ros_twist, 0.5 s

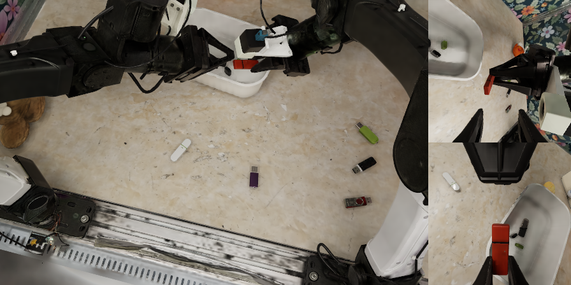R 342 -36 143, -6 67 -74, 86 41 29, 16. L 296 27 198, 49 -72 -50, -6 -60 80, 39. Camera -90 -55 733, 39 9 -92, 24 -97 0

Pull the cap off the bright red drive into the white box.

right_twist: {linear: {x: -0.003, y: 0.004, z: 0.000}, angular: {x: 0.00, y: 0.01, z: 0.01}}
right_gripper: {position: 0.000}
left_twist: {linear: {x: 0.026, y: -0.031, z: -0.023}, angular: {x: 0.01, y: 0.00, z: 0.00}}
left_gripper: {position: 0.040}
